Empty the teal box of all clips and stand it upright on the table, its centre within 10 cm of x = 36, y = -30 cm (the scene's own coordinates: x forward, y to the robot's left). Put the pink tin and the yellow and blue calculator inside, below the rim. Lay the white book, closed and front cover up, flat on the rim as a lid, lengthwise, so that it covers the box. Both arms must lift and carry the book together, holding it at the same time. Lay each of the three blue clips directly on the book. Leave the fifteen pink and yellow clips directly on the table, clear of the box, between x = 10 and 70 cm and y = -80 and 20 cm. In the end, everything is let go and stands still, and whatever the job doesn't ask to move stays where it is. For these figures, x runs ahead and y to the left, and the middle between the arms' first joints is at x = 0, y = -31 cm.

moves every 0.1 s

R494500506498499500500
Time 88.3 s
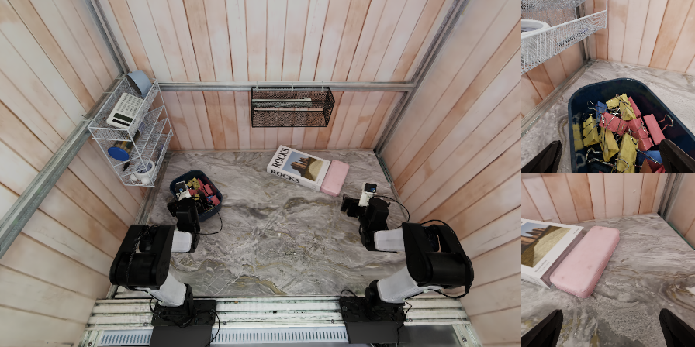C550 R600697381507539592599506490089 L428693381467526591594499534089

R489501511497497499500
R473501528493494498500
R461503541489492497500
R450505552484489496500
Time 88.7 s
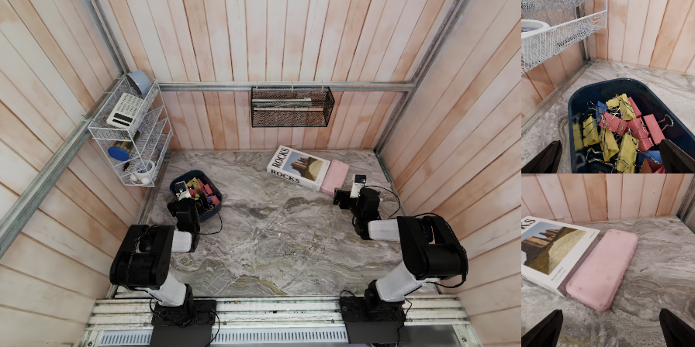C550 R590695392499542591600505498089 L428693381467526591594499534089

R447510553481489495500
R447516551478489494500
R446521548475488493500
R446523546474488493500
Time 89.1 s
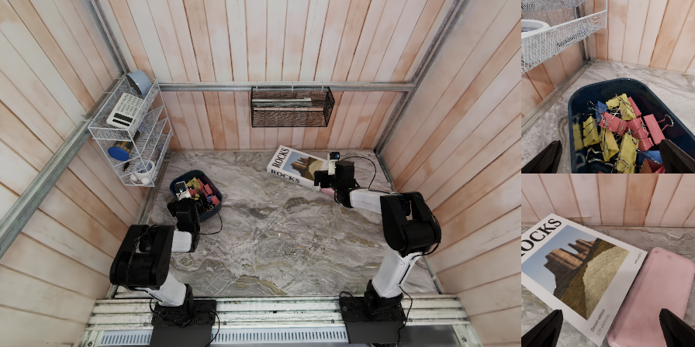C550 R570694414489554583599502512089 L428693381467526591594499534089

R446523544474487492500
R446524541474486492500
R446526538473486492500
R461532522476488493500
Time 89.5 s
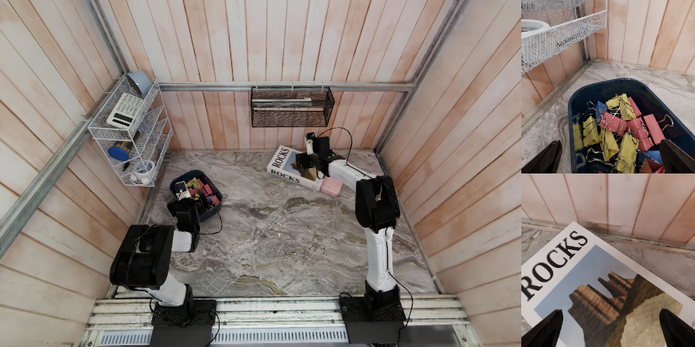C550 R552694435483567572597499524089 L428693381467526591594499534089

R476537505480492494500
R492543489483495495500
R497539491488497497500
R498528495492498498500
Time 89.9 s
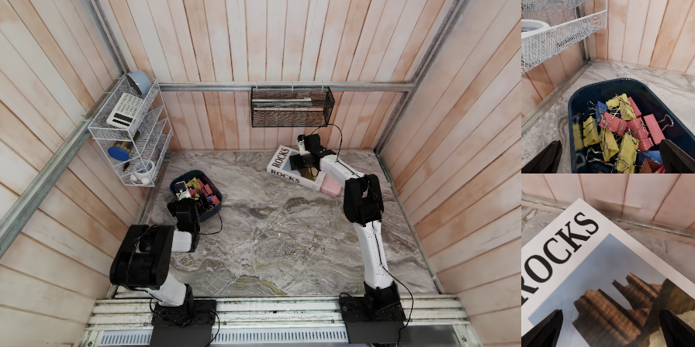C550 R548705436483577562596499528089 L428693381467526591594499534089

R497517500496498499500
R497508501498498500500
R497504500
R498503500
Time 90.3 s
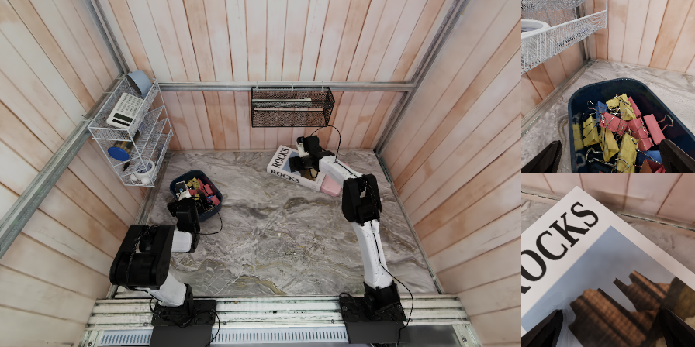C550 R548707436483578561596500528089 L428693381467526591594499534089

R498503500
R498503500
R498503500
R498503500
R499504499
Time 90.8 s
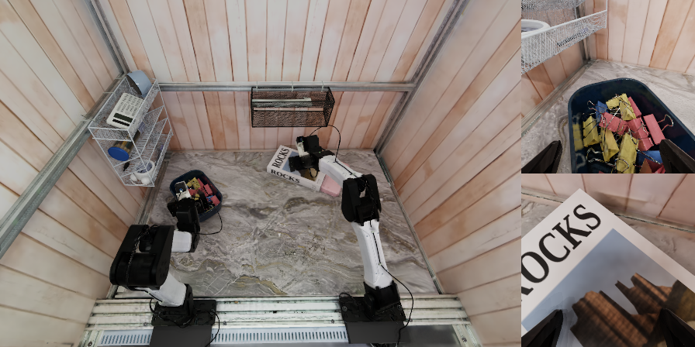C550 R548707436482578560596500529089 L428693381467526591594499534089

R500504498
R500503498
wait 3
R501508496498500499500
R502517493495500498500
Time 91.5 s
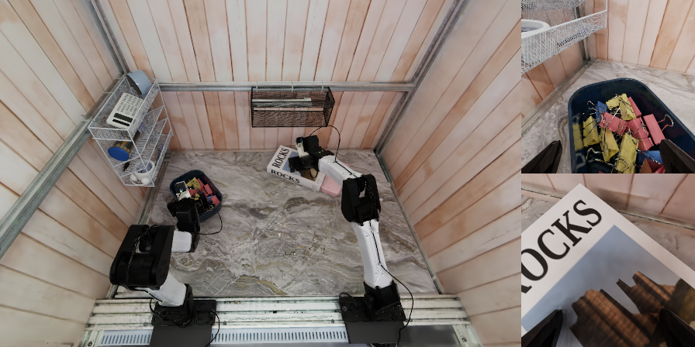C550 R548708436482578559596500530089 L428693381467526591594499534089

R504525490493500498500
R504531487492500497500
R497534481490499498500
R490538475488498498500
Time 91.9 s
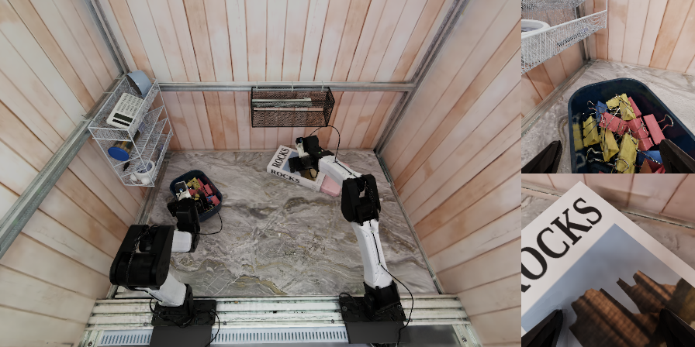C550 R548708436482578559595499530089 L428693381467526591594499534089

R480539469488498498500
R470539463488496499500
R465539459487496499500
R465537456486497499500
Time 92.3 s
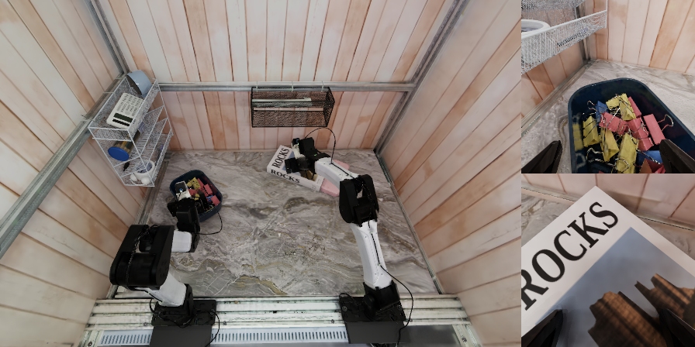C550 R542708435481576562595499531088 L428693381467526591594499534089

R468539454485497498500
R470539453485498498500
R473537453485498498500
R476538454485498497500
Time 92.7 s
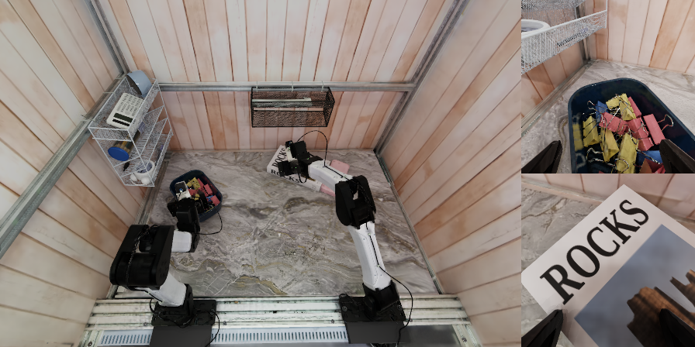C550 R534708431480576562595499531088 L428693381467526591594499534089

R479537456484498497500
R486535460484498497500
R488533461484498498500
R489533462484498498500
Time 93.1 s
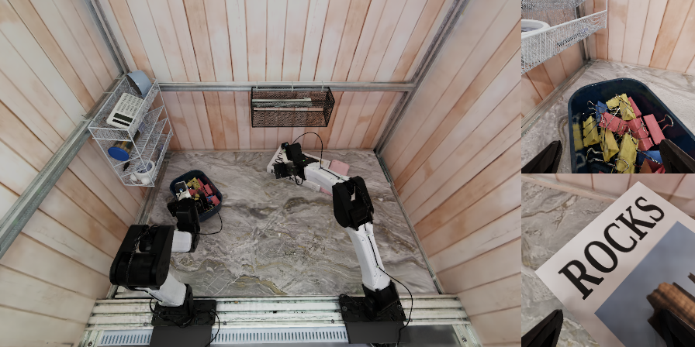C550 R531708429481576563595497531088 L428693381467526591594499534089

R488533461484498499500
R486532460484498499500
R485532459484498499500
R487531461484498499500
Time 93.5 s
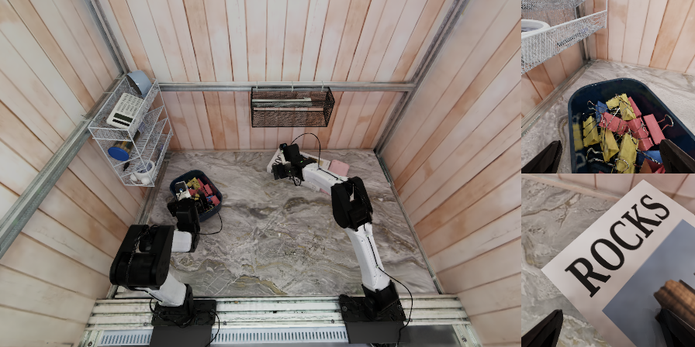C550 R529709427483576563595496531088 L428693381467526591594499534089

R489530462484498499500
R491529463485499499500
R492529464485499499500
R493529464485499500500
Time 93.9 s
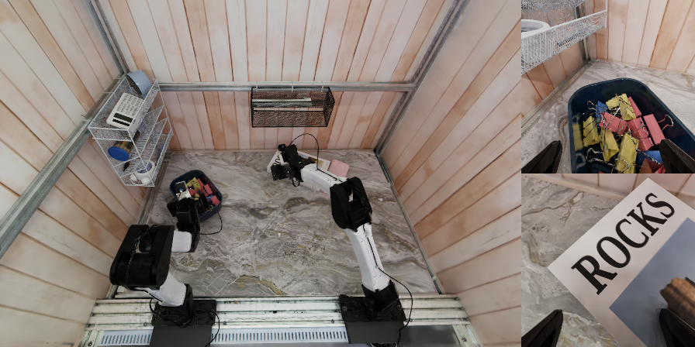C550 R528709426483576563595495531088 L428693381467526591594499534089

R494529466485499500500
R495529467485499500500
R500500500500500500500
hold
hold
R500502498
R500502498
R500502498
R500502498
R500502498
R500502498
R500502498
R500502498
R500502498
R500502498
R500502498
R500502498
R500502498
R500502498
R500502498
R500502498
R500502498
R500502498
R500502498
R500502498
R500502498
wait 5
R501494499
R503488499
R509471500
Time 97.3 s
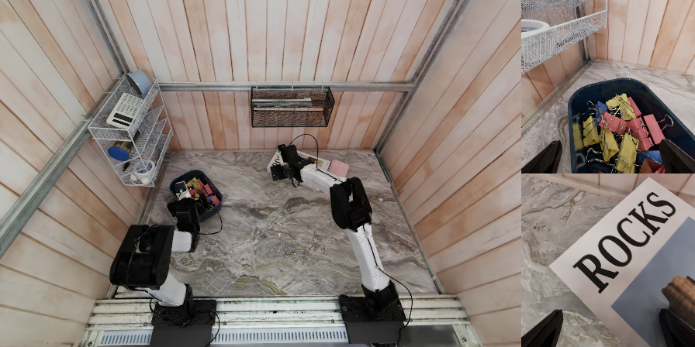C550 R527709426483576562595495531088 L428693381467526591594499534089

R515456501
R538452506500504503460
R557450514502508505460
R578450524505512507460
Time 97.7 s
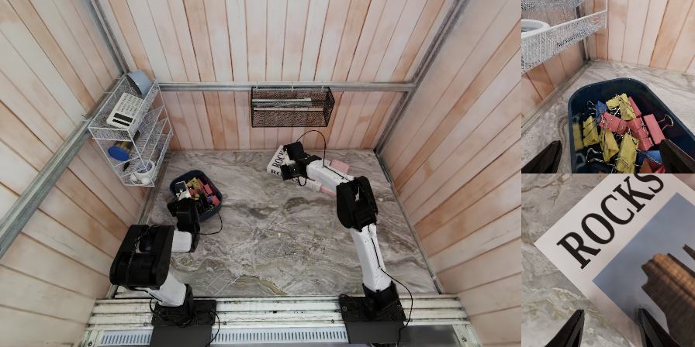C550 R537707423485583554596499529044 L428693381467526591594499534089

R586452527507514507460
R584459527507513507467
R578463525508511507487
R575467524508510506500
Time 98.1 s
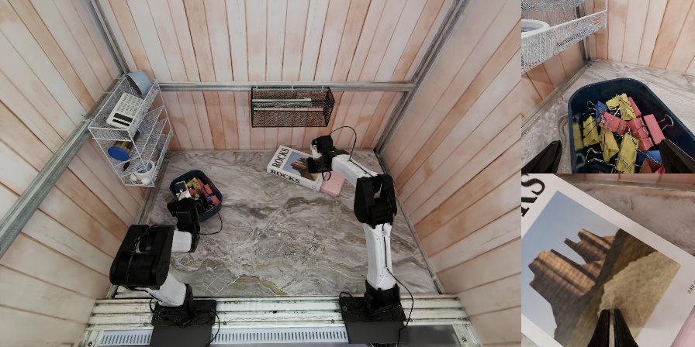C550 R565706427489585552599505513003 L428693381467526591594499534089

R574468523508509506500
R566467523509507504500
R558467523510506503500
R539466523511503502500
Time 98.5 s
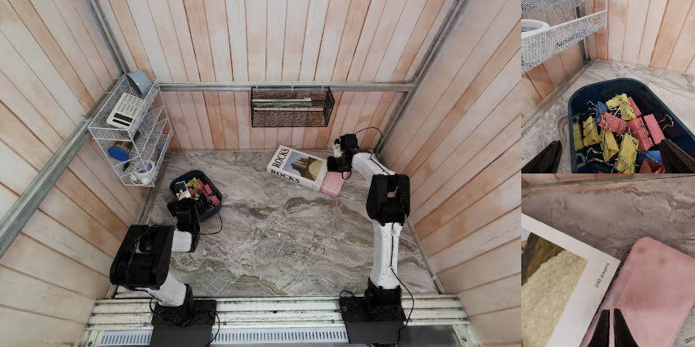C550 R587706428491585551600510501003 L428693381467526591594499534089

R526468523511501501500
R513472521510500500500
R508475519510499499500
R508478518510500499500
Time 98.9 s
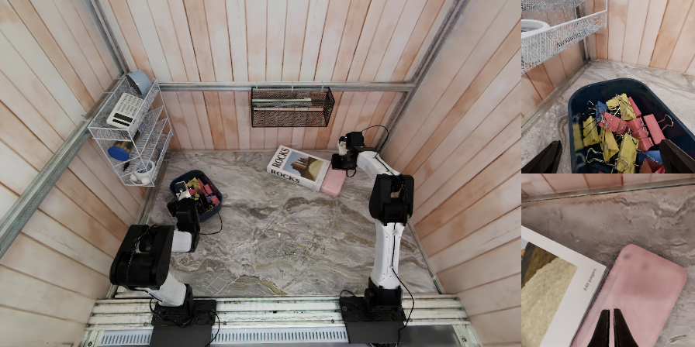C550 R590703429489585552599512501003 L428693381467526591594499534089

R508479518509500498500
R508479518509500498500
R508479518509500498500
R507481516509500498500
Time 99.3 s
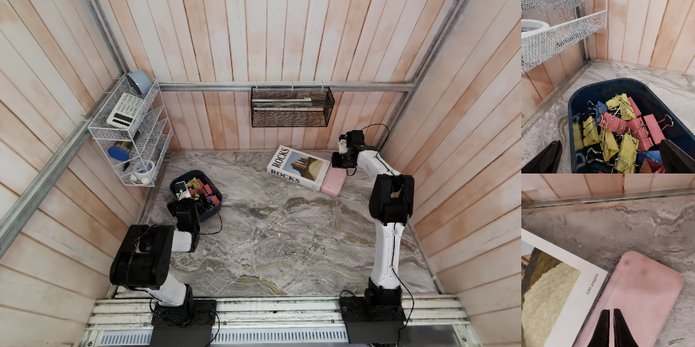C550 R590701431489583555599511503003 L428693381467526591594499534089

R507487512507501499500
R506493508504501499500
R504495504
R502496503
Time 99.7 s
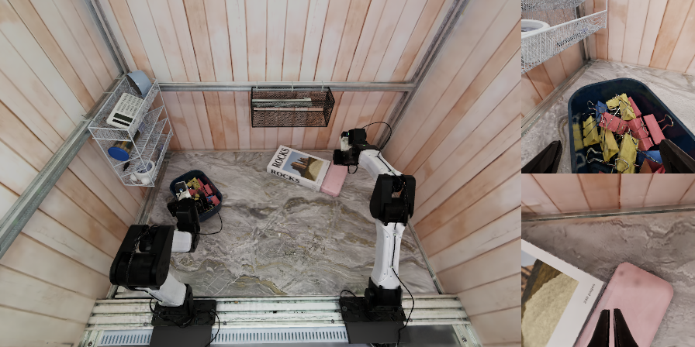C550 R591699434490580559599511503003 L428693381467526591594499534089

R500499501
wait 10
R501502499
hold
hold
R499507499
R499512499
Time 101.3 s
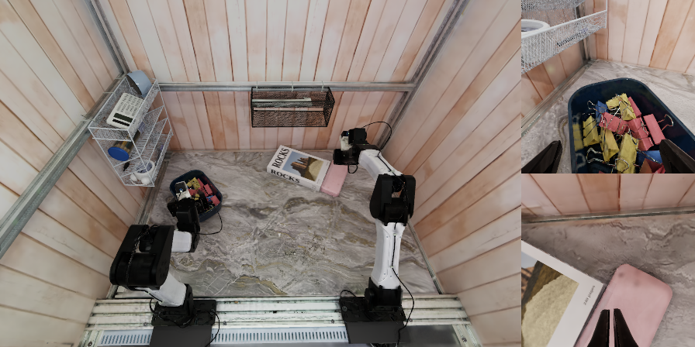C550 R591698434490580559599510503003 L428693381467526591594499534089

R498521499
R499529499
R498536498
R498537499
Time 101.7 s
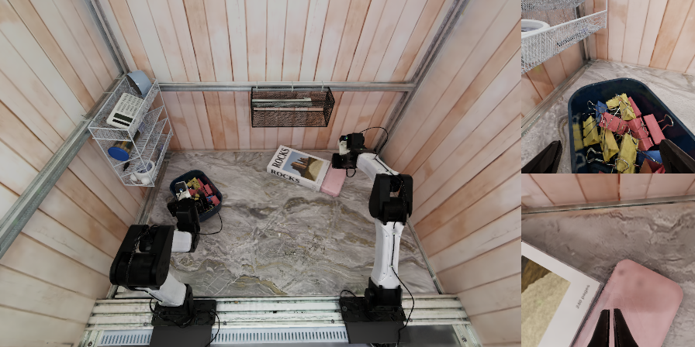C550 R591706433490581558599510503003 L428693381467526591594499534089

R496525502501499500500
R493513506502498500500
R489503508503497501500
R486500509502496501500
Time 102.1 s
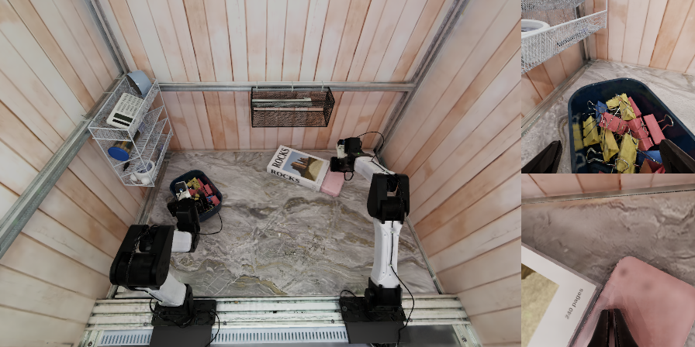C550 R591711435490581558599510503003 L428693381467526591594499534089

R484500510502495501500
R482501510502494501500
R480501509502494501500
R477501510502493502500
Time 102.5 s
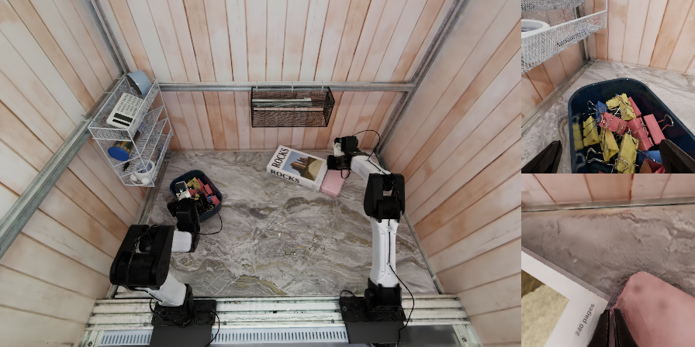C550 R587711438488579560599510506003 L428693381467526591594499534089

R475501511502493503500
R472501511502492503500
R469502511503491505500
R467502511504491506500
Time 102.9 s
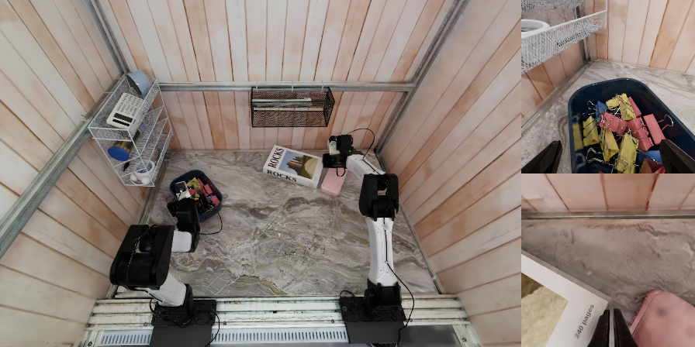C550 R582712442485578561599511510003 L428693381467526591594499534089

R466502512504491507500
R466501515506491507500
R465498516507491507500
R464497516507492508500
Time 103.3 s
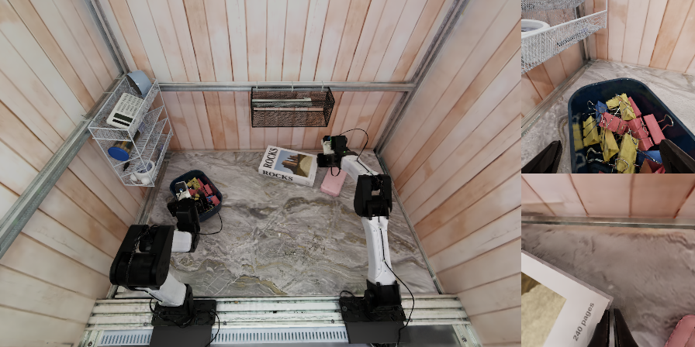C550 R575714446478575562597515517003 L428693381467526591594499534089

R464495516507492508500
R464494516507493508500
R464493514507494508500
R464493514507494508500
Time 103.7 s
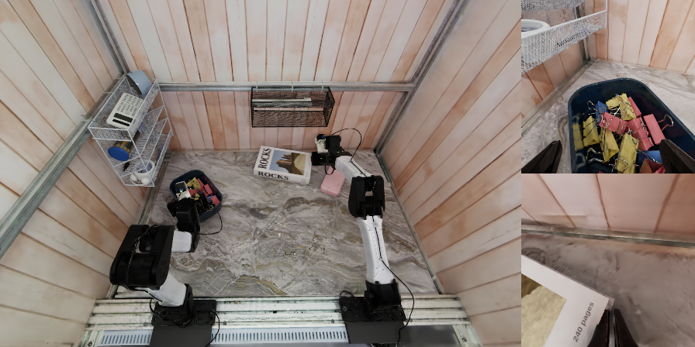C550 R567714451472570565596518523003 L428693381467526591594499534089

R464493514507494509500
R464493514507494509500
R465493513507495509500
R465493512507495508500
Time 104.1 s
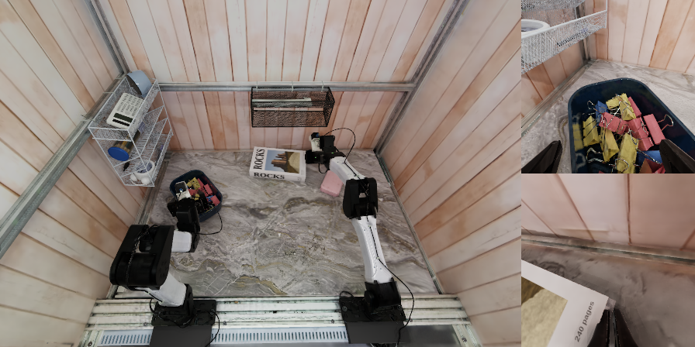C550 R559714455466565568594521527003 L428693381467526591594499534089

R470493509506496507500
R475494506505496506500
R482494504503497505500
R487493503503497505500
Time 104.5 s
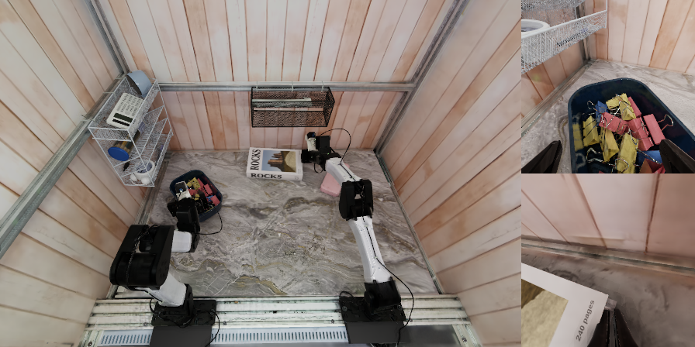C550 R554714457463562569593523529003 L428693381467526591594499534089

R490494502502497504500
R490495500502497503500
R490495500502498503500
R491495500502498503500
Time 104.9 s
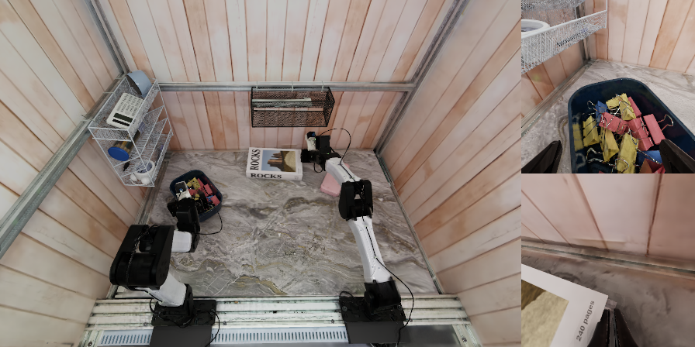C550 R554713458462561570593524529003 L428693381467526591594499534089

R492496500501498503500
R493497499
R495499499
R497499499
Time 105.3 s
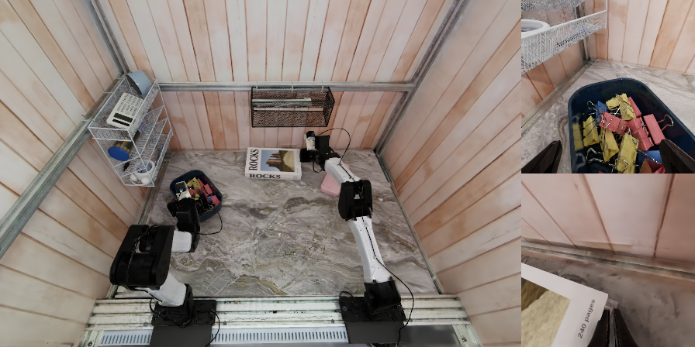C550 R552712458460559570592526531003 L428693381467526591594499534089

R499500500
hold
hold
hold
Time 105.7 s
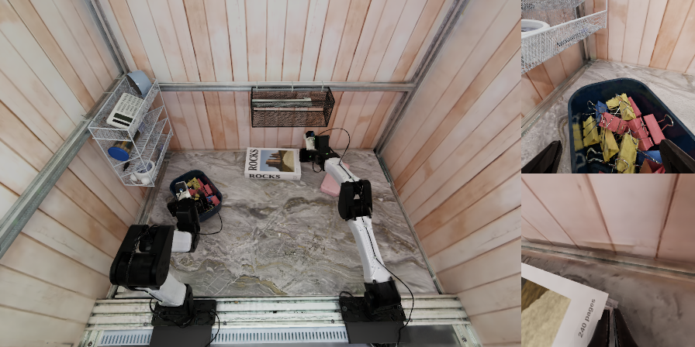C550 R551712458459559570591526531003 L428693381467526591594499534089

R507500499 L505501503497498499460
R513499497 L511502506494496498460
R527489489500500500540 L525504516485490496460
R538471482501500500540 L534504523479484495476
